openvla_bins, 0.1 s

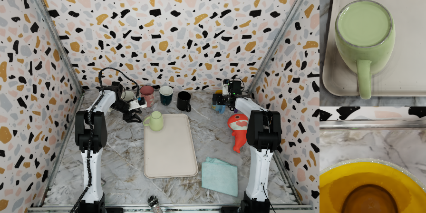R 375 -45 1091, -2 -7 100, 100 1 2, 94. L -108 53 964, 69 45 57, 6 75 -66, 59. Camera 882, 1 -64 -77

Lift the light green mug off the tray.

128 128 128 128 128 128 255 130 130 131 128 128 128 160
